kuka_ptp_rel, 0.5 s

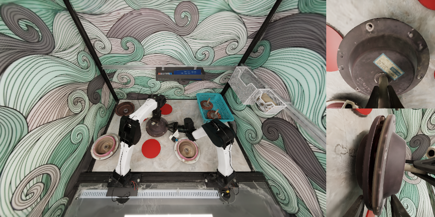R joints 27 124 49 54 -43 -105, 363 18 59, 28 92 -26, 8 25 97, 36. L joints -28 127 119 -83 -1 -111, 378 112 124, -1 3 -100, 99 -12 -2, 15. Camera -55 60 795, 65 0 -76, 0 -100 0

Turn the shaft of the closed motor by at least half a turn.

R: PTP_REL {A1 0.12, A2 2.09, A3 0.16, A4 2.04, A5 0.04, A6 -0.01}
R: GRIP(40.3)
L: PTP_REL {A1 0.36, A2 0.50, A3 4.25, A4 -3.56, A5 0.80, A6 0.54}
L: GRIP(45.6)
